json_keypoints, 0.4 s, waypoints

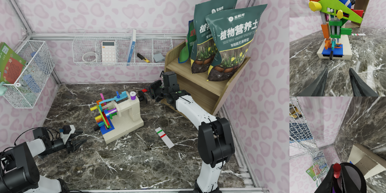R 481 -70 218, 61 63 -49, -43 -25 -87, 16. L 272 270 93, 52 -80 -31, -84 -54 0, 49. Camera -122 -55 879, 64 0 -77, -1 -100 -1
{"right": {"points": [407.3, -145.3, 276.6, 488.4, -65.6, 234.0, 472.6, -74.7, 202.5]}, "left": {"points": [210.2, 365.6, 130.3, 243.4, 251.0, 93.5, 301.3, 288.6, 93.4]}}

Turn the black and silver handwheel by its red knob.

{"right": {"points": [380.0, -161.3, 275.9, 455.0, -82.0, 224.1, 441.0, -89.6, 200.0]}, "left": {"points": [210.2, 365.6, 130.1, 243.1, 250.8, 93.6, 301.5, 288.7, 93.5]}}
